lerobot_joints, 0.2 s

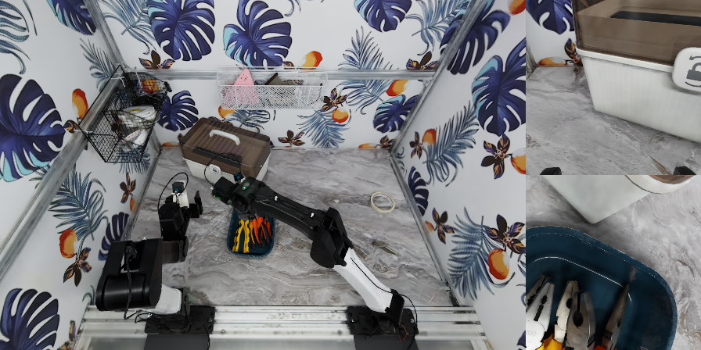R joints 59 143 139 -76 33 34, 351 87 113, 53 -16 -83, 26 -90 34, 35. L joints 6 83 17 54 3 2, 379 328 137, 98 4 -22, 3 -100 -2, 63. Camera -134 61 882, 63 0 -78, 0 -100 1
{"right_j1.pos": 58.7, "right_j2.pos": 143.0, "right_j3.pos": 139.2, "right_j4.pos": -76.2, "right_j5.pos": 33.2, "right_j6.pos": 34.5, "right_grip.pos": 37, "left_j1.pos": 5.6, "left_j2.pos": 82.8, "left_j3.pos": 17.2, "left_j4.pos": 53.8, "left_j5.pos": 3.0, "left_j6.pos": 2.0, "left_grip.pos": 67}

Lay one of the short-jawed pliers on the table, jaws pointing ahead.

{"right_j1.pos": 60.7, "right_j2.pos": 143.2, "right_j3.pos": 138.8, "right_j4.pos": -77.6, "right_j5.pos": 29.1, "right_j6.pos": 35.4, "right_grip.pos": 37, "left_j1.pos": 5.5, "left_j2.pos": 83.1, "left_j3.pos": 17.5, "left_j4.pos": 52.8, "left_j5.pos": 0.1, "left_j6.pos": 0.1, "left_grip.pos": 68}
